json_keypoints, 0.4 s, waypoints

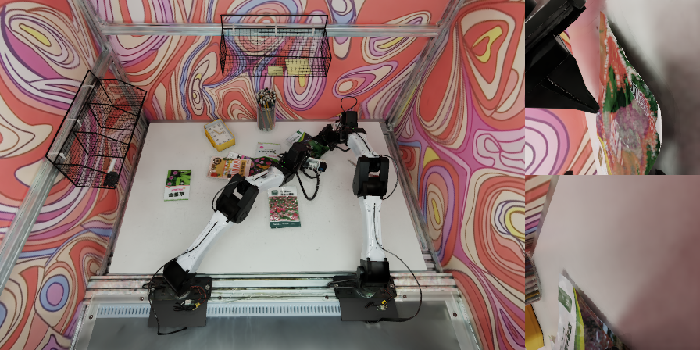R 634 -209 14, 47 64 -61, -35 -49 -79, 0. L 555 -160 28, 79 -47 -40, -34 21 -92, 44. Camera -192 39 985, 54 -1 -84, -1 -100 0
{"right": {"points": [577.5, -286.4, 86.9, 637.3, -204.4, 22.1, 630.3, -214.3, 6.2]}, "left": {"points": [459.9, -103.7, 76.1, 543.9, -153.0, -0.9, 565.6, -166.2, 57.4]}}

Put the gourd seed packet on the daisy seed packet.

{"right": {"points": [571.7, -290.9, 114.4, 629.6, -209.3, 47.4, 622.1, -219.3, 31.7]}, "left": {"points": [469.8, -108.3, 78.1, 562.9, -163.8, 25.7, 569.1, -167.5, 44.4]}}
